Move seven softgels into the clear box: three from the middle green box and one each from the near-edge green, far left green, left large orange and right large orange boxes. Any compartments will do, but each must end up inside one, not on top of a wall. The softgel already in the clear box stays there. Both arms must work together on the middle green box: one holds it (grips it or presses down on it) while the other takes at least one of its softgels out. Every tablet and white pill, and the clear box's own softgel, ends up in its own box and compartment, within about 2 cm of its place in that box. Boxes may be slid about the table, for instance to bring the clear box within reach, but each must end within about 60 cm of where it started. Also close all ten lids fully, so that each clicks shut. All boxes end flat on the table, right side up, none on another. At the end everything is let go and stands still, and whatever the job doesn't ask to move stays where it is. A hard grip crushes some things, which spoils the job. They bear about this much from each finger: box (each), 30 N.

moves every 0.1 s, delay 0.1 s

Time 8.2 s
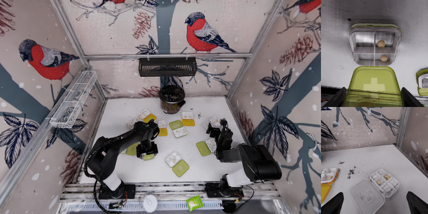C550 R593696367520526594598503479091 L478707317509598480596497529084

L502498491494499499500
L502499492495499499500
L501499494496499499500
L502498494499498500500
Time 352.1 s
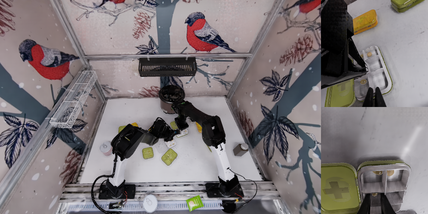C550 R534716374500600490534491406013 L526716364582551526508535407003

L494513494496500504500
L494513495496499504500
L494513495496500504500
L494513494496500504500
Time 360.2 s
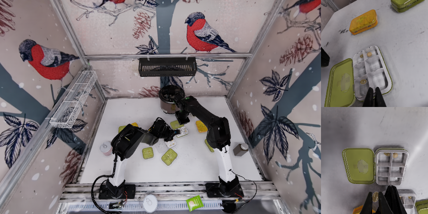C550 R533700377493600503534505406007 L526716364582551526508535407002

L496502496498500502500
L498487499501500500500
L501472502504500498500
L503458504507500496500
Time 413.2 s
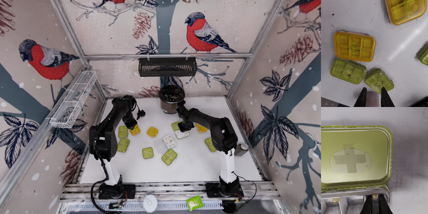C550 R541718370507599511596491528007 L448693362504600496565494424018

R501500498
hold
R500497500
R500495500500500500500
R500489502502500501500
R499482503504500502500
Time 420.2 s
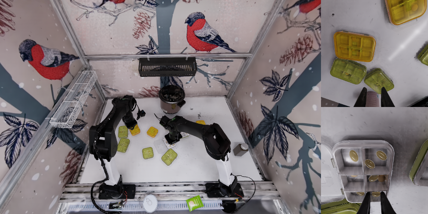C550 R518715343505600497590497543013 L448693362504600496565494424019

R499498501
R499498501
R499498501
R499498501
R499498501
R499498501
R499498501
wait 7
R499494501501500501500
R498489502502500503500
R497478503504500504500
R496468504506500506500
R502467505505501505500
R509472504503501503500
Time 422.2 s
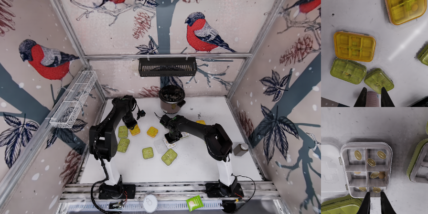C550 R516709344501600501590499543013 L448693362504600496565494424019

R531483504499504500513
R550491504497506497513
R565495505495509496507
R569497503495509495500
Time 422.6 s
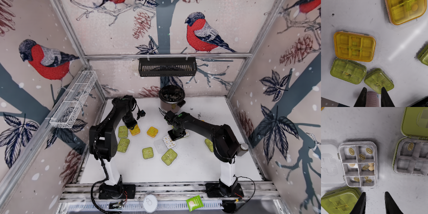C550 R527705347500600501593500537025 L448693362504600496565494424019

R553498500496507496500
R538499497496504497500
R522500495497502497500
R512500493497500498500
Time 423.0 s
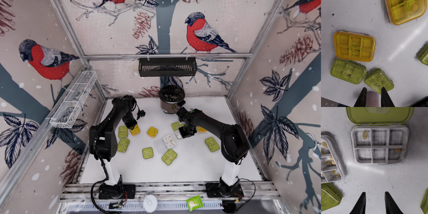C550 R540704349502600499596499529025 L448693362504600496565494424019

R509500493498499498500
R509500493
R508500494
R508500494
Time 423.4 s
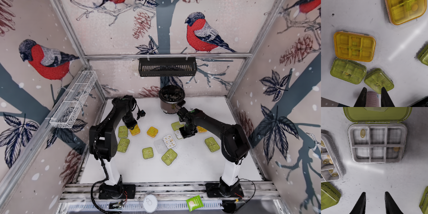C550 R540704348502600498595499530025 L448693362504600496565494424019

R506500495
R505500497
R503500499
R502500500
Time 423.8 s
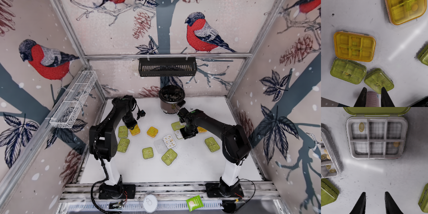C550 R541704347503600497595498531025 L448693362504600496565494424019

hold
hold
hold
R498501507501501499486
R494501513502501498486
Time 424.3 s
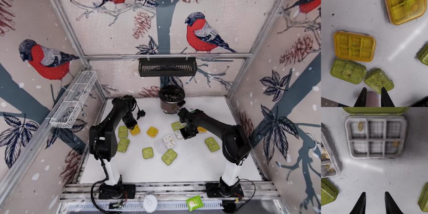C550 R541704347503600497595498530020 L448693362504600496565494424019

R482502530504501497492
R471504545506500497500
R466510549505500496500
R466513541503499496500
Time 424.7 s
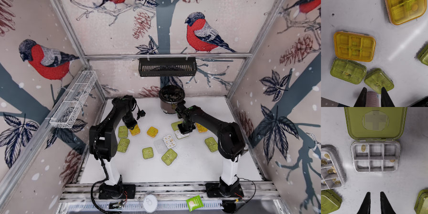C550 R535703359504600504595495530012 L448693362504600496565494424019

R476516525501500497500
R485519513
R493522503497501497500
R494524502497501497500
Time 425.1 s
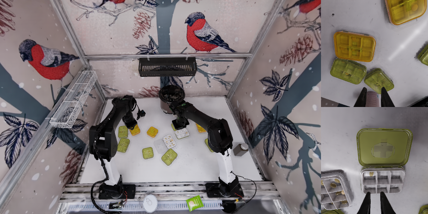C550 R530705366506600505595493531012 L448693362504600496565494424019

R493523502497500497500
R494521502498500498500
R493516503
R493512503
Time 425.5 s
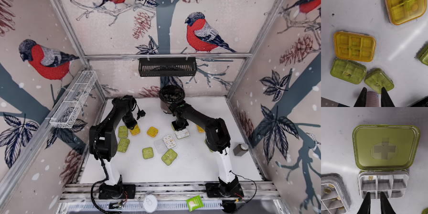C550 R530709365508600502595492531012 L448693362504600496565494424019

R492512503
R493512503
R493511503
R493512503
R493510503
R494505503
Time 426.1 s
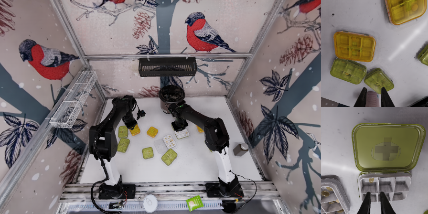C550 R529712365509600501594491532012 L448693362504600496565494424019

R496500503
R499497503
hold
hold
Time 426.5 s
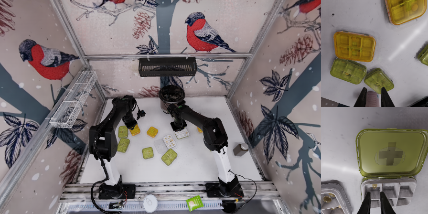C550 R528712366509600502594491532012 L448693362504600496565494424019

hold
R501501500
R500503500499501499500
R500506499498501499500
R500510499497500498500
R501512496496500498500
R501511496496500498500
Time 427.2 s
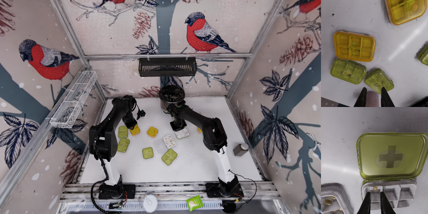C550 R528714367509600502595491531012 L448693362504600496565494424019

R501507495497500498500
R501504496497499499500
R502503495
R502503495
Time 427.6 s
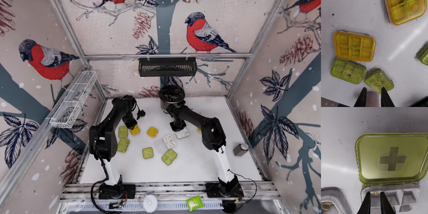C550 R528715367509600501595491531012 L448693362504600496565494424019

R502504494497499499500
R502504495
R501503496
R501502497
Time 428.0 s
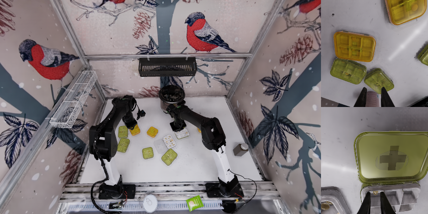C550 R528715367510599500595490531012 L448693362504600496565494424019

R500501498
hold
hold
hold
R500501500
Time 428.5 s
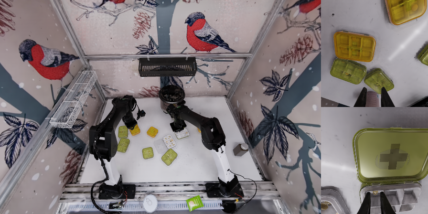C550 R528715366510599499594490531012 L448693362504600496565494424019

R501502502
R502503503
R502504503500501500500
R502504503
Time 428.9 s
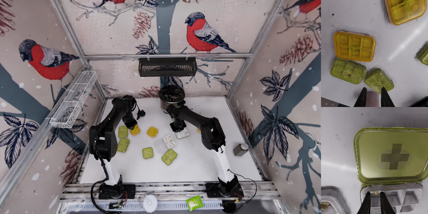C550 R528716366510599498594491532012 L448693362504600496565494424019

R501505502500501500500
R501505502
R501506501499501499500
R501506501
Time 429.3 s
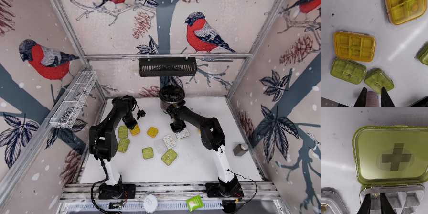C550 R528717366511599498594490532012 L448693362504600496565494424019

R501505501
R501502503
R501501503
R502501503
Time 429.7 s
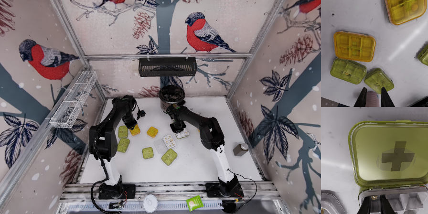C550 R528718366511599497594490532012 L448693362504600496565494424019

R502501503
R501501503
R501501502
R500501502
R500501502
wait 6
R500501501501500500494
R500501501500500500494
hold
hold
hold
hold
R501499500501500500500
R500496501
R500490502502500501500
R499483502504500502500
R498475504506500503500
R497467506508500505500
R497465505508500505500
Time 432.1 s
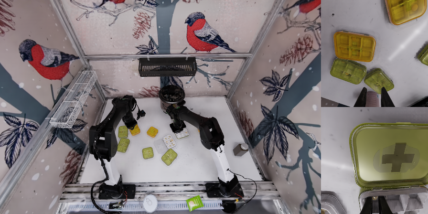C550 R528718366511599498594491532007 L448693362504600496565494424019

R497463505508500505500
R499467503507500504500
R499473502505500503500
R500476501505500503500
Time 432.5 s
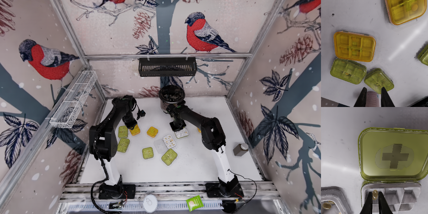C550 R527714367509600501594492532007 L448693362504600496565494424019

R500477501504500503500
R500477501504500502500
R500477501504500502500
R500478501504500502500
R501483500503500502500
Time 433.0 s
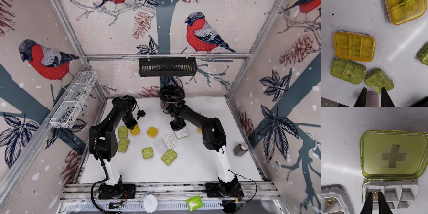C550 R527711368507600504595492531007 L448693362504600496565494424019

R502491499
R502500498
R502506497
R502507497
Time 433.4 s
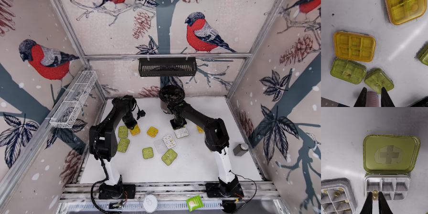C550 R527707368505600506595493531007 L448693362504600496565494424019

R502506498
R501505499
R500503500
R500503500
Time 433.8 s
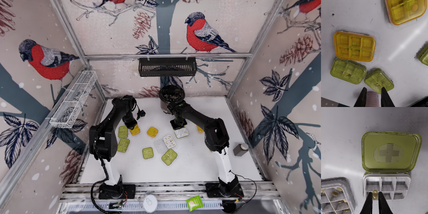C550 R527708367506600505595493531007 L448693362504600496565494424019

R499503500
R499503500
R499503500
R498499499
R497494498
R488494491498499501500
R480493486498498501500
R464493475497496503500
R451495465496493504500
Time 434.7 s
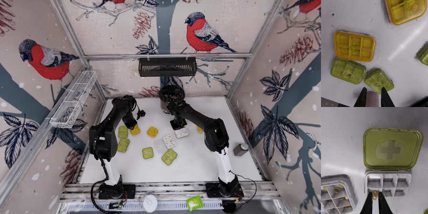C550 R525706365506600504594493533007 L448693362504600496565494424019

R448498462495492504500
R452500464495493504500
R466507474495495503500
R477513482496497502500
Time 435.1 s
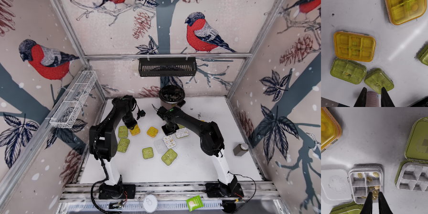C550 R510706353504600501591496542007 L448693362504600496565494424019

R486515491497499501500
R490515495
R492512496
R492508496
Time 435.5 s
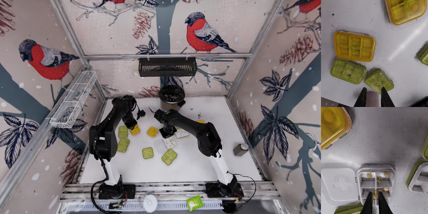C550 R509710352504600500590496543007 L448693362504600496565494424019

R492505497
R492505496
R492504496
R492504496
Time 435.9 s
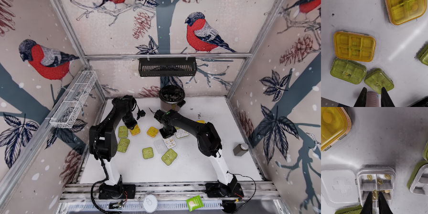C550 R508710352504600500590496542007 L448693362504600496565494424019

R493504496
R496503498
R498501500
hold
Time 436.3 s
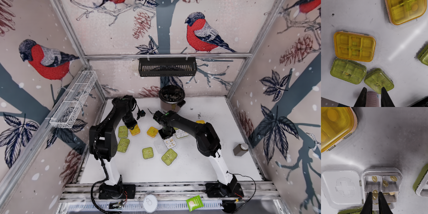C550 R507711351503600499590498543007 L448693362504600496565494424019

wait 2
R501501501
R500503501
R500506500499500499500
R501509500
R501510500
R500508500499499499500
